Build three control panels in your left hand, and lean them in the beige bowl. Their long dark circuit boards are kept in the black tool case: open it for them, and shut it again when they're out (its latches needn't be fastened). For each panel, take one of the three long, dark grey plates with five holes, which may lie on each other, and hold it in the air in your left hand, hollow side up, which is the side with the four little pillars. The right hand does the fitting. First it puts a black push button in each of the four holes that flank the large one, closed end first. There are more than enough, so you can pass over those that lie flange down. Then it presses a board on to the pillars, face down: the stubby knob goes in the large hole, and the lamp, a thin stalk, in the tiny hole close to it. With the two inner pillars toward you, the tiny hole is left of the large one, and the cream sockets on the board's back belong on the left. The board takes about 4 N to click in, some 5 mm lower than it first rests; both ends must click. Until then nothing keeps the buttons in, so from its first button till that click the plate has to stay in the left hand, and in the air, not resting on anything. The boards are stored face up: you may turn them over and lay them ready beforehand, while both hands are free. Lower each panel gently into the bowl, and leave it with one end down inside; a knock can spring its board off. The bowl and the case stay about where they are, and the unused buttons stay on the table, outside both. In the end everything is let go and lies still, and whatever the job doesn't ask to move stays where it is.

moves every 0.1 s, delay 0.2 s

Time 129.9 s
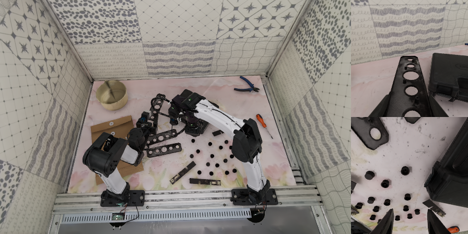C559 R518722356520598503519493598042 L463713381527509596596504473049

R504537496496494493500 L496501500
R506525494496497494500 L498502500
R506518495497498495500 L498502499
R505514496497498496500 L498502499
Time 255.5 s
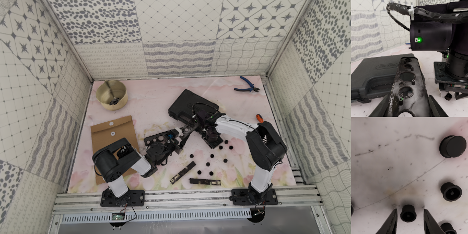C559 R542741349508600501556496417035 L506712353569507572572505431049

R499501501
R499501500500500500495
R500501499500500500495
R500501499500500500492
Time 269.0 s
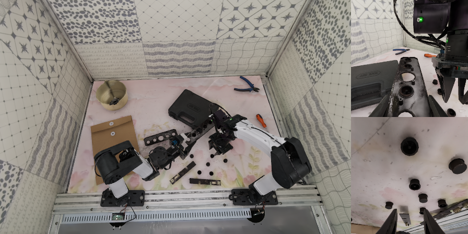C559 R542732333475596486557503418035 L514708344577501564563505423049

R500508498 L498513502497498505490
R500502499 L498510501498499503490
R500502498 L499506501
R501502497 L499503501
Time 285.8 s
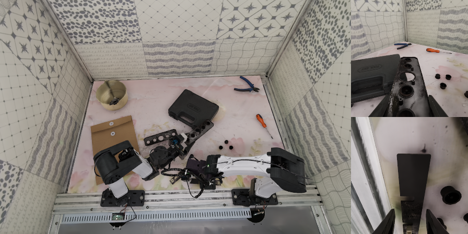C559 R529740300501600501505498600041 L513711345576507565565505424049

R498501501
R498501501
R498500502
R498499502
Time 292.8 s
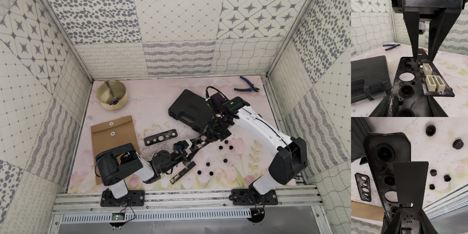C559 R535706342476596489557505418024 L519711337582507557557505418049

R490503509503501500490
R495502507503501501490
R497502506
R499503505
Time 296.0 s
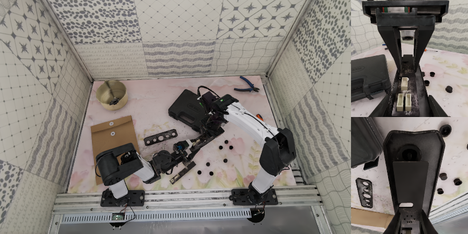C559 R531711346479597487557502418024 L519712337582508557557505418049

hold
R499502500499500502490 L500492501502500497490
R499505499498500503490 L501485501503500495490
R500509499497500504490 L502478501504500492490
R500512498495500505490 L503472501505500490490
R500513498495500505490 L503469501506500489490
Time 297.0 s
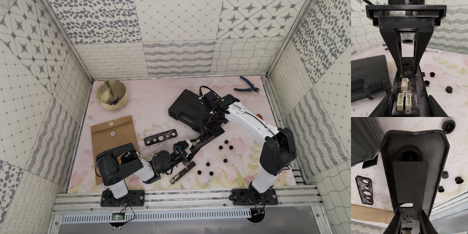C559 R531712346474595485558502418024 L519712337582508557557505418049

R500510497496500502490 L503465501507501487490
R500510496498500499490 L503465501507501487490
R500510496500500496490 L503465500507501487490
R501509497501501494490 L503465500507501487490
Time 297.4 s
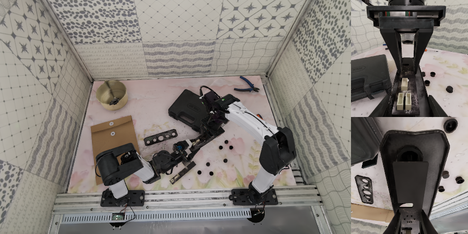C559 R530713346473595484558502418024 L519712337582508557557505418049

R502509498502501493490 L503465500507501487490
R502508498502501494490 L503465501507501487490
R502508498501501495490 L503465500507501487490
R502507498499501498490 L503465500507501487490
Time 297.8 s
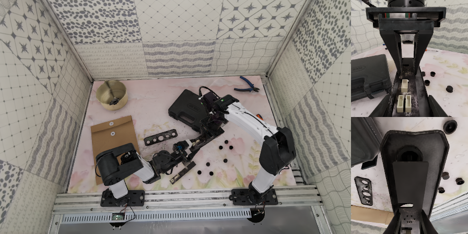C559 R530713346476596485558502418024 L519712337582508557557505418049

R502507498498501499490 L503465501507501487490
R502507498 L503465501507501487490
R502507498 L503465500507501487490
R502507497 L503466500507500488490
R501507497 L502466500507500487490
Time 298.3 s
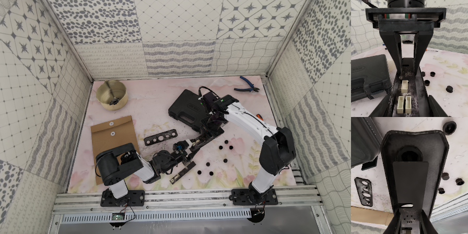C559 R531713346476596485558502418024 L519712337582508557557505418049

R501507497 L502466500507500487490
R501507497 L502466500507500487490
R501507497 L501466500507500487490
R501507497 L501466500507500487490
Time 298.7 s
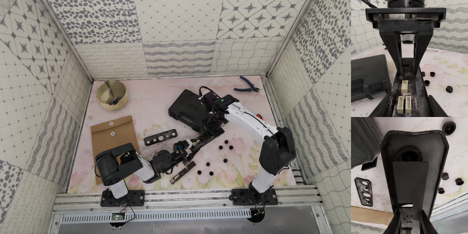C559 R531713346475596485557502418024 L519712337582509557556505418049

R501505497 L501480500504500492490
R501503498499500499490 L501494500501500498490
R501501499 L500497500
R500500500500500500490 L500500500500500500490
R500500500500500500514
R499501500500500500506
hold
R500502500 L499507498
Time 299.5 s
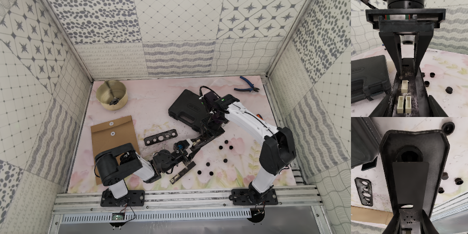C559 R531713346475596484557501418029 L519711338582507557557505418049

R501502499 L498507498
R501502499 L498507498
R500502499 L498507498
R501500499 L499508498
R501497499502499500500 L498509498
R501483498506499503500 L499512498498500503490
R502469497511499506500 L499516498498500504490
R504454494516499509500 L499519498497500505490
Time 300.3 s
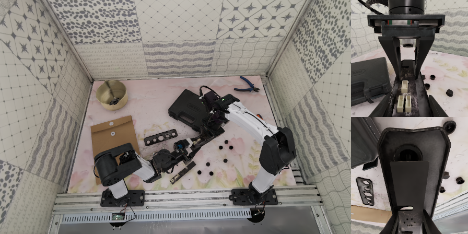C559 R531712346474595485557502418029 L520710338582506557557505418049

R506445492518499510500 L499527499496500508490
R509449490518499509500 L497539500493499512490
R510454488516500507500 L495553501491498518490
R512467488511500503500 L494564503488497522490
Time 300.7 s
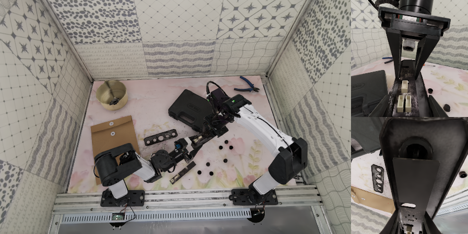C559 R531700345465594497556518419029 L521700337583492555555503417049

R513477489506500500500 L494570504487497524490
R513481492505498497500 L494571504487496525490
R512478495506497495500 L493571505487496525490
R502483503511491494500 L489569505486496526490
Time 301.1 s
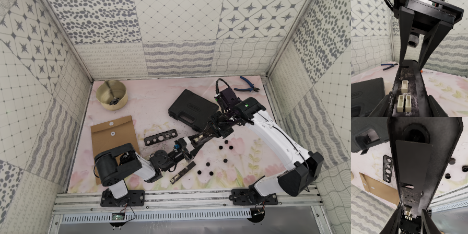C559 R532691342459591504554528421029 L522698336584488553554503416049

R492493509514486491500 L484564504487496525490
R486506511513483488500 L477558504487497526490
R484511514513483487500 L471550505487496525490
R485509517514483489500 L454539508486495526490
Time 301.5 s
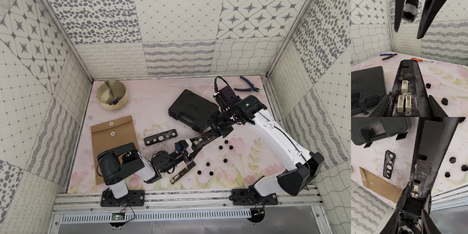C559 R529687341460591505561531427029 L520707336584499554554504416049

R485505518516483490500 L442535507485496527490
R485504519516483490500 L433531508484495526490
R483504519516483490500 L433532506482496525490
R483505519515483489500 L437534503481498524490
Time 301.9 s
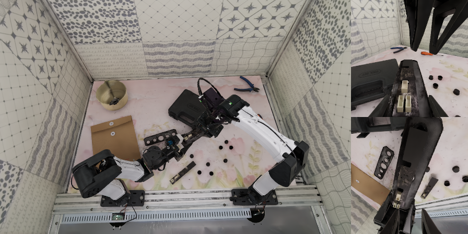C559 R521693344468595504577529443029 L504700343578505563562507422049

R484505519515482489500 L439534503480498523490
R484505519515482489500 L441527506481497520490
R484505519515483490500 L443517510483497516490
R484506519516483490500 L442513515485494515490
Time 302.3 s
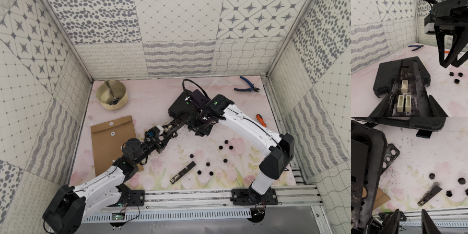C559 R514697346474596505587526458029 L485694349570510570569511429049

R483506520516484491500 L442514519485492514490
R479509523516482490500 L443517522485490513490
R474512525517481490500 L442517525485489512490
R468522528518479489510 L441520527484487511490
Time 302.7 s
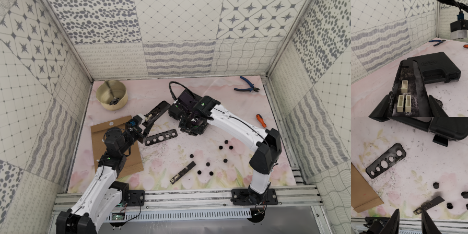C559 R507702349479597508594522475029 L463687359557515581579519441049

R464530528518477488510 L440520527483486509490
R461535529518477487512 L441519526483486508490
R459536529518477487507 L440514525485485508490
R460536529517477487514 L440514525485485507490
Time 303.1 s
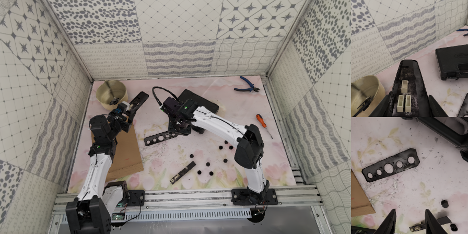C559 R495713354486598513599515497040 L441685372538523589586526456049

R460535528516477487510 L439517525484484506490
R466527525514482490505 L437519525483482506490
R473520521512487493500 L436521524482482505490
R490506514510493494500 L440527521479483504490
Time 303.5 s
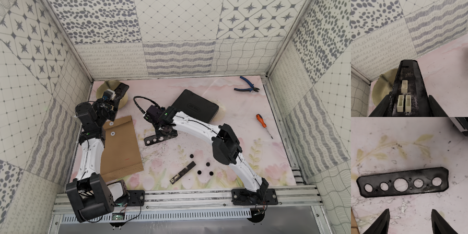C559 R479729359491598519598505520055 L421682384520527594590533471049

R499495512509496495500 L443534519476484503490
R505490510508498496500 L460546512471489500490
R505490509507499496500 L474554505467493497490
R505492508506499496500 L485559500466496495490
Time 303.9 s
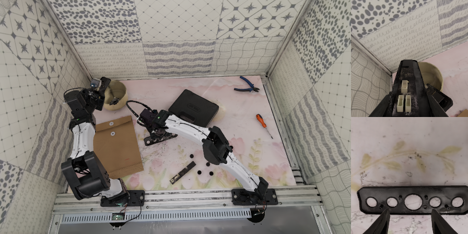C559 R473735361492597522596502528055 L401681396502534594591539484049

R505491508506499496500 L489560497465498494490
R505494507506499497500 L492552496470498494490
R505498505504499497500 L495543496475499495490
R504500502 L500534489480499495490
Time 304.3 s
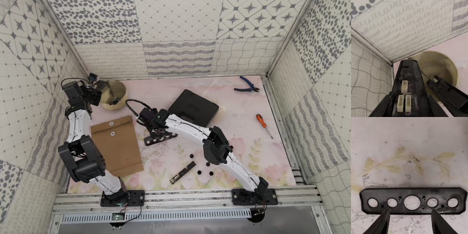C559 R473732363493596526596500528055 L393690405499552586591536480049

R502499500 L502528484483499495490
L504526480484499495490
L504525481485499495490
L504524481485499495490
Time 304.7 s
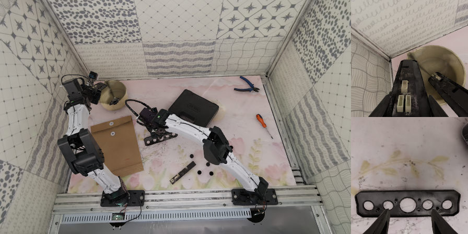C559 R474732364495596528596497529055 L392693407498555583591535478049

R499497500 L504523481485499495490
R498496501 L505523482486499495490
R498496501 L506522484487499495490
R498495501 L506521485488500495490
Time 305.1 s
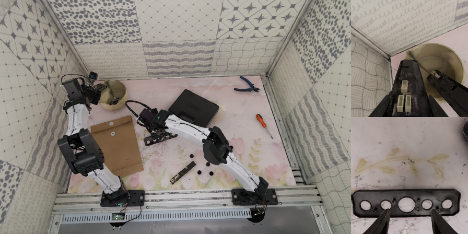C559 R475733363496596527596496529055 L392693406498557582591534478049

R498495501 L505518487490500495490
R498496501 L504514490492500496490
R498496501 L503510493495500497490
R499496500 L502506495497500498490
